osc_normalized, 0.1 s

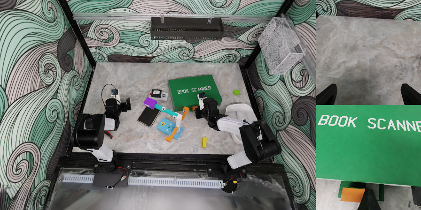R 357 -180 55, 72 18 -67, 26 -97 2, 0. L 393 303 71, 90 -3 -43, 0 -100 7, 92. Camera -159 45 956, 50 3 -86, 3 -100 -1

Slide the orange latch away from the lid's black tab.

[0.001, 0.002, 0.001, 0.000, 0.000, 0.000, 1.00, 0.000, 0.000, 0.000, 0.000, 0.000, 0.000, -1.00]
